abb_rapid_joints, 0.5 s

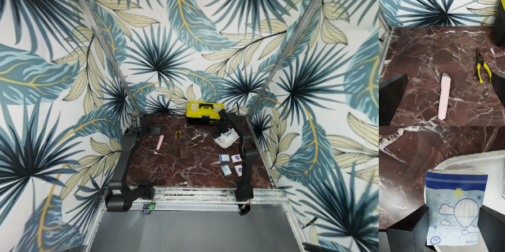R joints 12 123 111 -73 -2 -23, 426 -211 108, 8 5 -100, 57 -82 1, 43. L joints 0 70 74 -44 1 0, 354 302 285, 76 -2 -64, -1 -100 2, 86. Camera -95 40 891, 61 0 -79, 2 -100 1
T_ROB_R: MoveAbsJ [11.6,122.9,111.2,-73.1,-1.8,-22.9], vmax, fine, tool0;
T_ROB_R: g_MoveTo 43.3;
T_ROB_L: MoveAbsJ [0.0,70.0,74.1,-44.1,1.2,-0.4], vmax, fine, tool0;
T_ROB_L: g_MoveTo 86.0;

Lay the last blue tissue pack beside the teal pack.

T_ROB_R: MoveAbsJ [23.6,105.8,83.4,-63.7,0.1,2.9], vmax, fine, tool0;
T_ROB_R: g_MoveTo 42.1;
